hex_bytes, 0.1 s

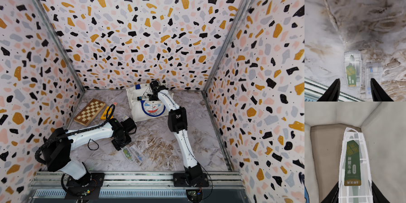R -29 805 654, -48 87 14, -13 -23 96, 41. L -165 812 327, 2 100 2, 78 -3 63, 49. Camera 884, 1 76 65, 100 -2 0

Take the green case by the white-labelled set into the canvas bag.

8067FC801800800800A147FD7F97FF8027F6806796
